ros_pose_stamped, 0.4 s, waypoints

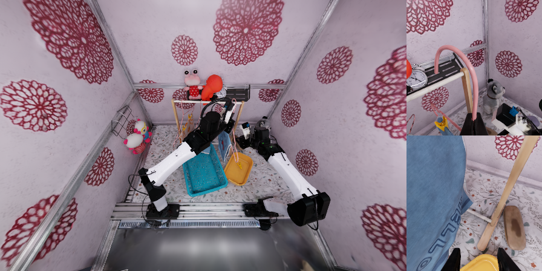R 370 -182 269, 72 39 -58, 44 -90 -6, 38. L 347 -90 492, 75 -67 -3, -66 -74 -10, 4. Camera -112 56 891, 63 0 -77, 0 -100 0
right_pose: {position: {x: 0.3696, y: -0.1823, z: 0.2693}, orientation: {x: -0.867, y: -0.188, z: -0.442, w: 0.128}}
right_gripper: {position: 0.0382}
left_pose: {position: {x: 0.3468, y: -0.0898, z: 0.4921}, orientation: {x: 0.656, y: -0.290, z: 0.664, w: 0.214}}
left_gripper: {position: 0.0036}

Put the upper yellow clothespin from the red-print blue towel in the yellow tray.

right_pose: {position: {x: 0.4295, y: -0.1488, z: 0.3876}, orientation: {x: -0.751, y: -0.220, z: -0.596, w: 0.177}}
right_gripper: {position: 0.0396}
left_pose: {position: {x: 0.3468, y: -0.0897, z: 0.4920}, orientation: {x: 0.656, y: -0.290, z: 0.663, w: 0.214}}
left_gripper: {position: 0.0000}
